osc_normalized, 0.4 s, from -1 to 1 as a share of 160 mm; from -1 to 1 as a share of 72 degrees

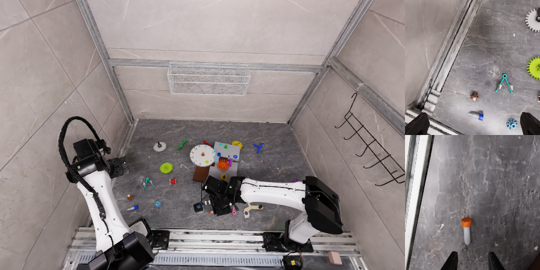R 125 7 65, 4 21 -98, 96 28 10, 32. L 205 437 238, 45 21 -87, 40 -91 -1, 94. Camera -119 83 849, 65 -1 -76, 1 -100 3

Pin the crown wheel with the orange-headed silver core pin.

[0.001, -0.002, -0.001, 0.000, 0.000, 0.000, 0.31, 0.000, 0.000, 0.000, 0.000, 0.000, 0.000, -1.00]
